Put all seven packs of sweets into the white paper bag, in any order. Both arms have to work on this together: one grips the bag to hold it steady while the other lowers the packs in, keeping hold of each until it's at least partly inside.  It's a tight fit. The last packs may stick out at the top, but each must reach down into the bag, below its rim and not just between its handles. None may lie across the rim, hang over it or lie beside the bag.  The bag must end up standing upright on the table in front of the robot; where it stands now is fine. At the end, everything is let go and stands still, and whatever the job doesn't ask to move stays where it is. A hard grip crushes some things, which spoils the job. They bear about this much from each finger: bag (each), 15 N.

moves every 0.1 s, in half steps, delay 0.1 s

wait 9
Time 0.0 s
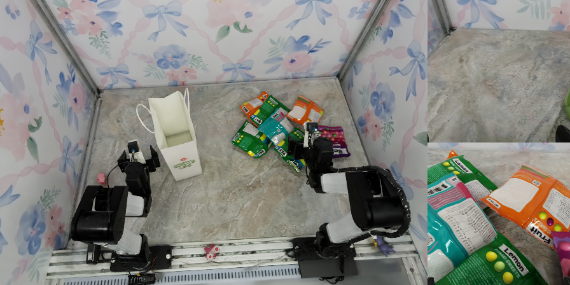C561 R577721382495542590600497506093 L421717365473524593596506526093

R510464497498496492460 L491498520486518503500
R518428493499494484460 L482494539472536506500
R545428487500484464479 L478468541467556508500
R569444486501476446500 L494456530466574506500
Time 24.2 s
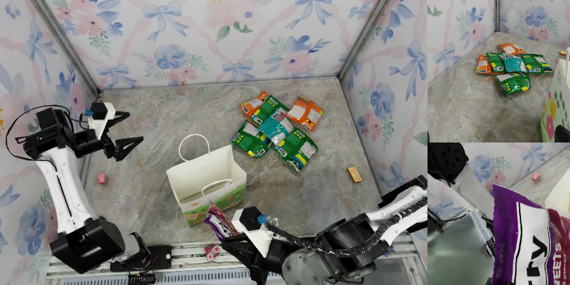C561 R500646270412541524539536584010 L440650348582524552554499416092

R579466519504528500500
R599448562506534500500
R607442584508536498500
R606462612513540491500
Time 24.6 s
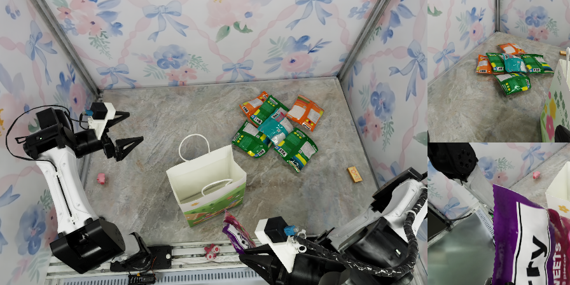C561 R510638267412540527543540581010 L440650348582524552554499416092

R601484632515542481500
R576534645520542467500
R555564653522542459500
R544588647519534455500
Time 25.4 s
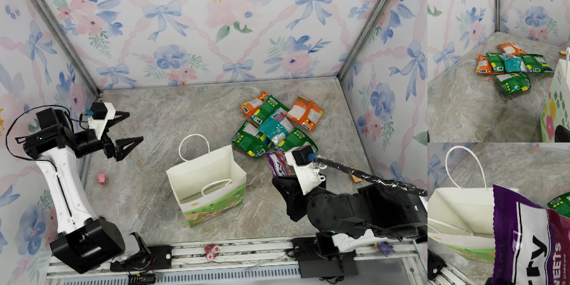C561 R531646309444555562581521554010 L440650348582524552554499416092

R543564591515496479500
R553556585521492479500
R557550583525490479500
R555548585527488480500
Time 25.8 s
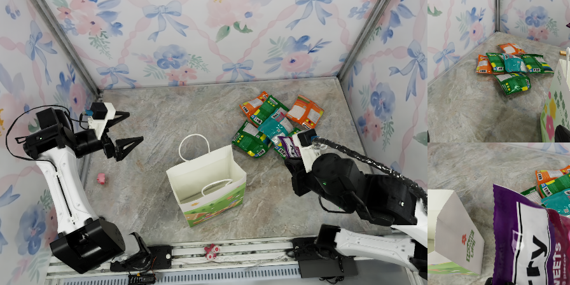C561 R544657327459558570589509545010 L440650348582524552554499416092

R551548589529486478500
R545548593529484478500
R540548598529482478500
R538546602529482478500
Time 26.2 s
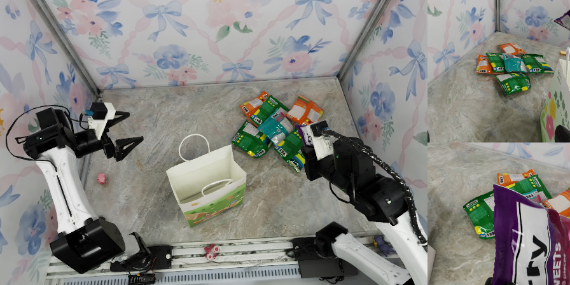C561 R559667341470557577592495539010 L440650348582524552554499416092

R538544608531482478500
R538548614529482476500
R539550616530484474500
R548548609530486472500
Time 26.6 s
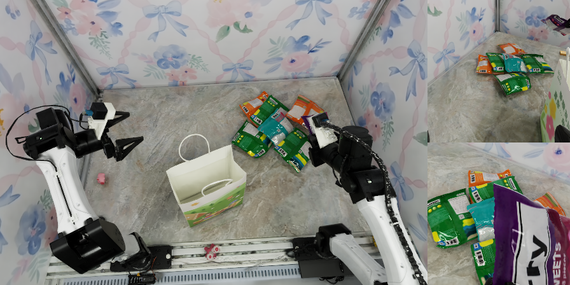C561 R569678357477556580591482538010 L440650348582524552554499416092

R556552601530488472500
R573550582530492472500
R584556571528492472500
R593562549526492469500
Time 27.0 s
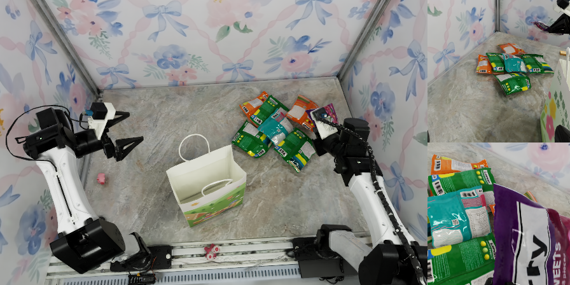C561 R581691372484555582588469537010 L440650348582524552554499416092

R596564538524492467500
R595566519524492467500
R594564509524490465500
R576550500522490469500
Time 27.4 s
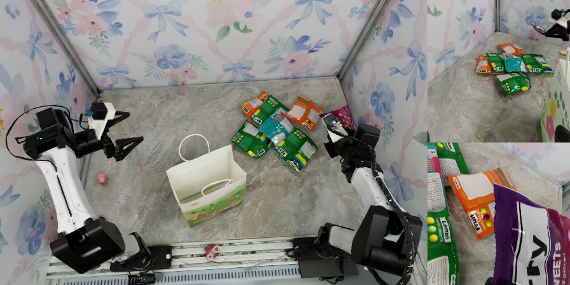C561 R599705376493553585584457533010 L440650348582524552554499416092

R558536495520488473500
R524508499519486479500
R502496500517486485500
R490492499513488491500
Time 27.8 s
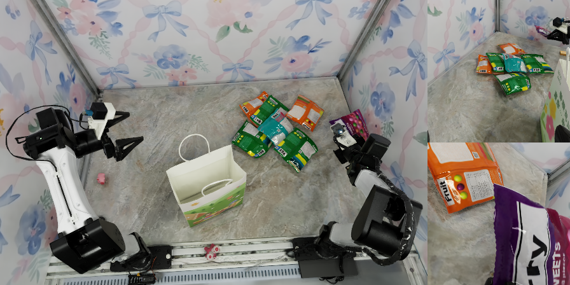C561 R610712376499549587579447531010 L440650348582524552554499416092

R488500497508490496500
R488506493504492498500
R488508491504494500500
R490508491
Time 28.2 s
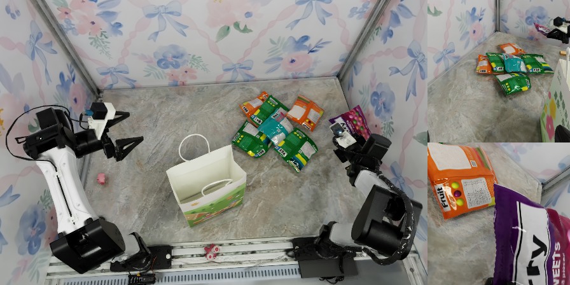C561 R609711376497546589576443532010 L440650348582524552554499416092

R496504496
hold
R502496500
hold
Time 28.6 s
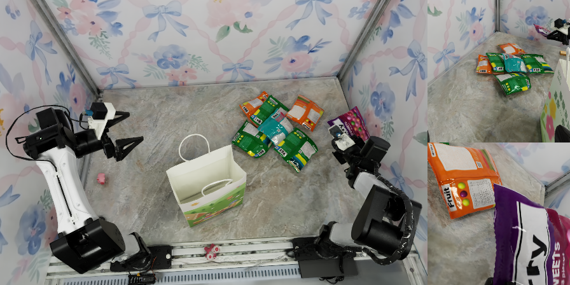C561 R608712376496545589576443532010 L440650348582524552554499416092

hold
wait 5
R500532500
R500564500498500500500
R500590500494498496500
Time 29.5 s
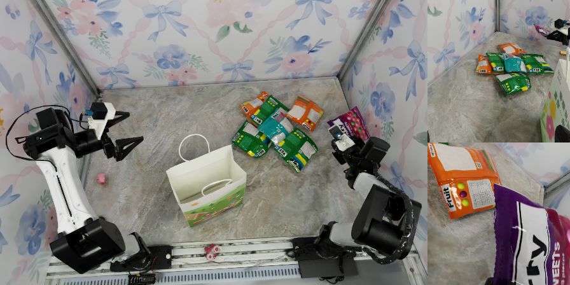C561 R608714375496545589576443532010 L440650348582524552554499416092

R500594502495496490500
R504562506497486474500
R506538508498480458500
R508520506497474450500
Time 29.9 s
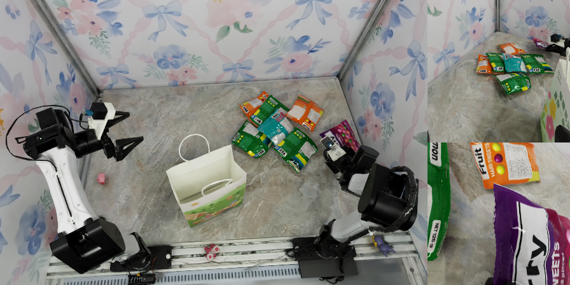C561 R607730373494552585573444540010 L440650348582524552554499416092

R508520502491472447500
R506524500487472449500
R506526498483470453500
R506524496481470455500
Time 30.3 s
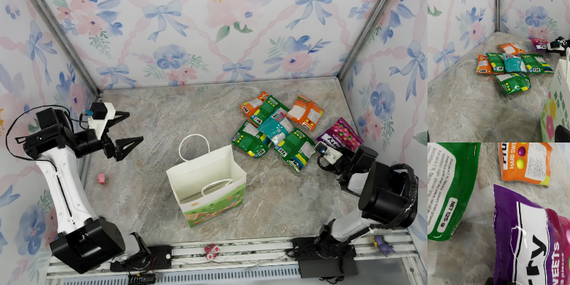C561 R608733373495555583551430550010 L440650348582524552554499416092

R506522496478470457500
R504520494480474463500
R502516494482480469500
R502510496487486479521
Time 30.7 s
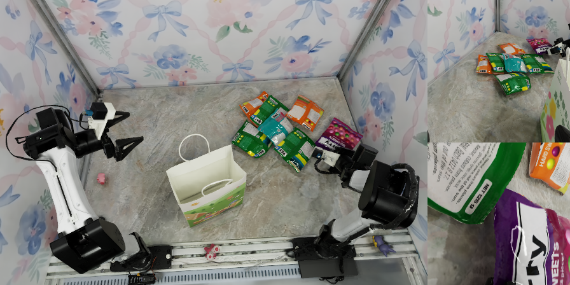C561 R609735372495562578529426560010 L440650348582524552554499416092

R502504500491492487521
R502500502492496494512
R500504500492500498500
R500504498492500500500
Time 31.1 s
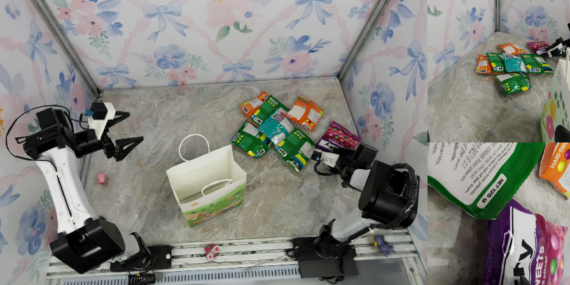C561 R609736372496563577521425563030 L440650348582524552554499416092

R500504498492502500500
R500502498494502500500
hold
R497498478
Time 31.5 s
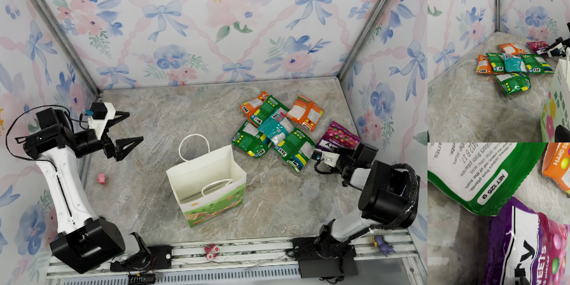C561 R610736372497565576521426564030 L440650348582524552554499416092

R498496458
R501478442489508511522
R498470430479518523522
R498460434466530538512
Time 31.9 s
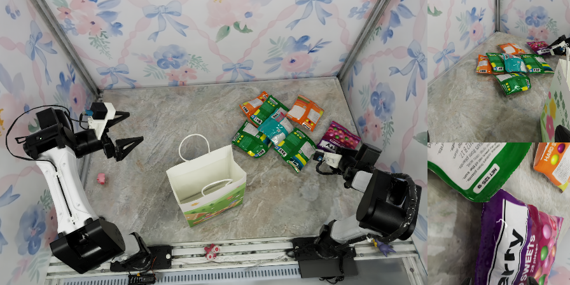C561 R611731368499565576522426564046 L440650348582524552554499416092

R499456440455540550500
R511478443449552553500
R518506433443560555500
R522540423439566555500
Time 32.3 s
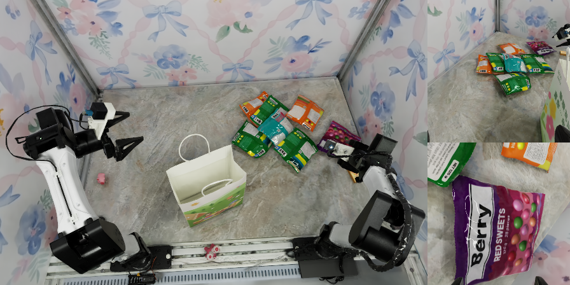C561 R613718364501573568543438566052 L440650348582524552554499416092

R528550426439570553500
R536558432441572549500
R538556436443574545500
R538552438445574543500
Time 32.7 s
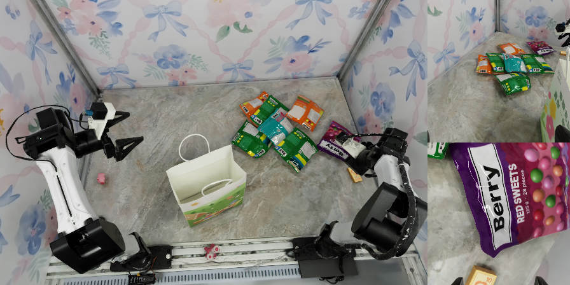C561 R620720358502588548574466559052 L440650348582524552554499416092

R538548440446576541500
R529544444454566535500
R519540447460556532500
R503532456471536524500
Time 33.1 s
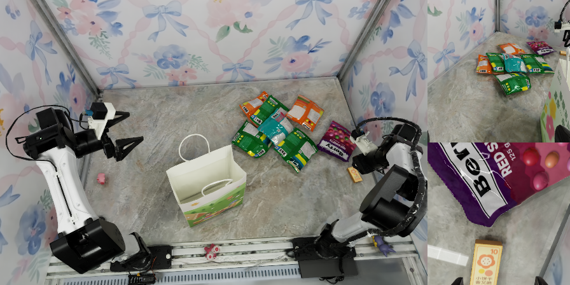C561 R628724353501596528593489536052 L440650348582524552554499416092

R496526466479522519500
R489522475485512513500
R491522479487508511500
R493520482489508509500
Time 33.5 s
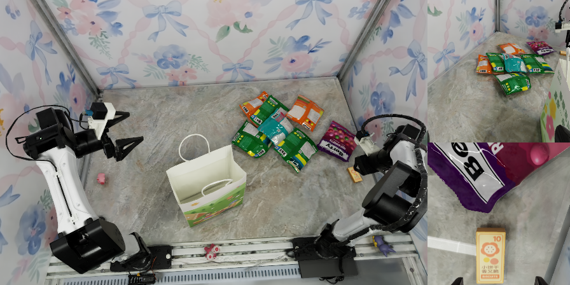C561 R629725351498597522596495527052 L440650348582524552554499416092

R493520484489506509500
R495518486492504508500
R497512490494504506500
R498506494
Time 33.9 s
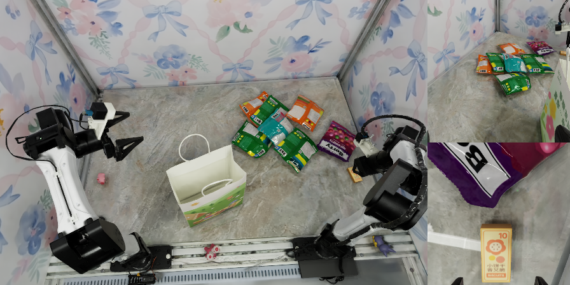C561 R628727349496598518597500524052 L440650348582524552554499416092

hold
hold
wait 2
R496530500
R494558500
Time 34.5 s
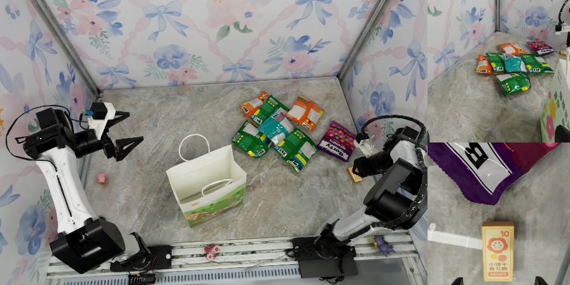C561 R628728348495598518597501523052 L440650348582524552554499416092

R492572498
R490572497
R486542501
R480520505506498496500
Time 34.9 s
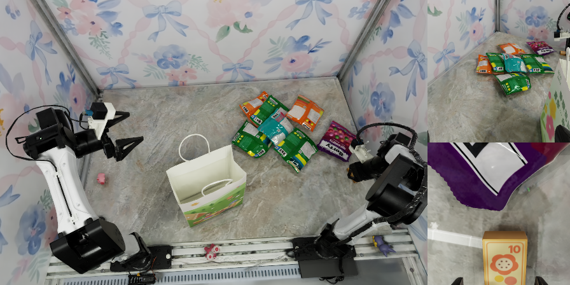C561 R627737347494599516597503523052 L440650348582524552554499416092

R470508500504498496500
R464502498
R468494498504498496500
R472494496
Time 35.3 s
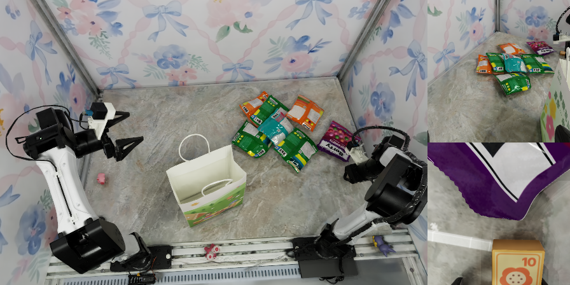C561 R624740347494599516597502523052 L440650348582524552554499416092

R484456497
R492416500
R467390512500494492540
R442380527499490486540
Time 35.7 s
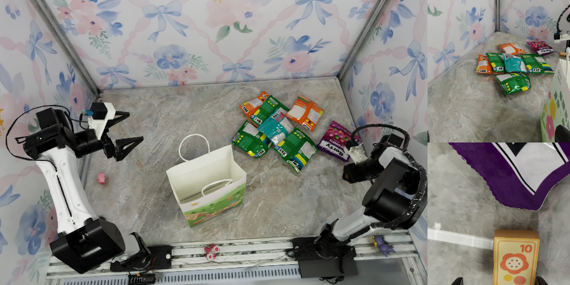C561 R622734346495599516598502522062 L440650348582524552554499416092

R390404524493484480521
R363428512487486477500
R356438496492490471500
R366434490500494468500
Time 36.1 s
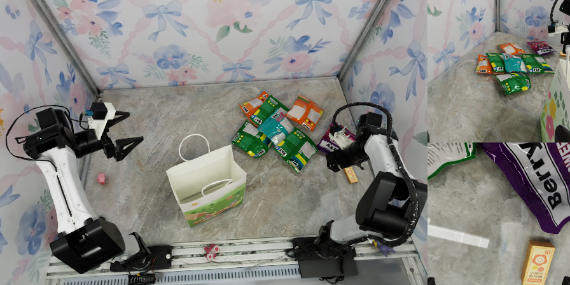C561 R604720353502599514593493535092 L440650348582524552554499416092

R377426481514496467500
R381418477522498467500
R388416466532498472500
R392412460537498476500
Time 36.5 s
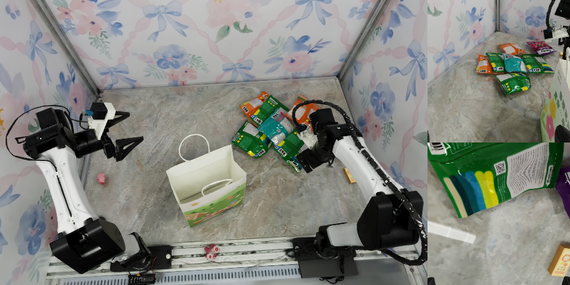C561 R579710351515597519586478546092 L440650348582524552554499416092

R401410448545498483500
R407404443551496489500
R416400433558496499500
R424396428562494510500
